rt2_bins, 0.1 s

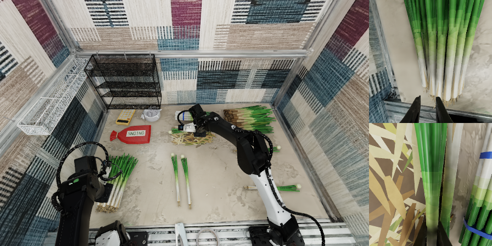R 522 -36 28, 46 8 -89, 89 -4 46, 13. L 162 394 109, 19 25 -95, -12 -95 -28, 21. Camera -45 51 798, 63 -1 -78, -4 -100 -1

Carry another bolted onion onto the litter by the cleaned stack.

0 128 128 128 128 128 128 228 128 128 128 128 128 128 195
